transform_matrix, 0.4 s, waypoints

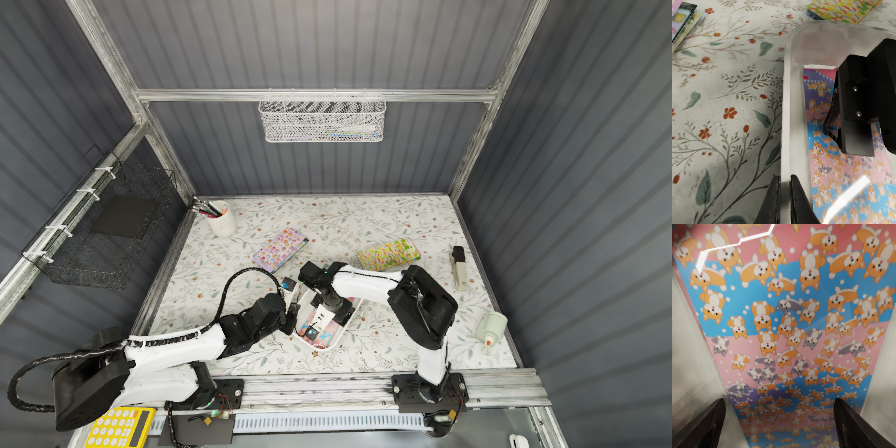R 211 -45 24, 6 0 -100, 59 81 4, 79. L 215 68 65, 60 -46 -65, -52 -84 11, 6. Camera -126 -47 876, 64 -1 -77, -2 -100 0
right matrix: -0.808 0.587 0.056 0.211 0.588 0.809 0.004 -0.045 -0.043 0.036 -0.998 0.024; gripper: 0.079
left matrix: 0.602 -0.525 0.602 0.215 -0.277 -0.844 -0.459 0.068 0.749 0.109 -0.654 0.065; gripper: 0.006

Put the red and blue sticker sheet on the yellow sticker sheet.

right matrix: -0.725 0.682 0.096 0.215 0.688 0.722 0.069 -0.045 -0.022 0.116 -0.993 0.029; gripper: 0.059
left matrix: 0.598 -0.528 0.604 0.216 -0.281 -0.843 -0.459 0.068 0.751 0.104 -0.652 0.066; gripper: 0.000
